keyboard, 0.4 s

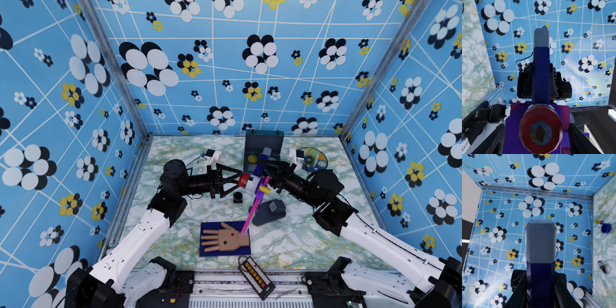R 101 523 388, -80 -7 60, 0 99 12, 25. L 19 533 343, 99 -1 15, 0 -100 -9, 65. Camera 883, 0 77 64, 100 0 0

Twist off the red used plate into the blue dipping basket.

R> d1 x25 L> d7 s3
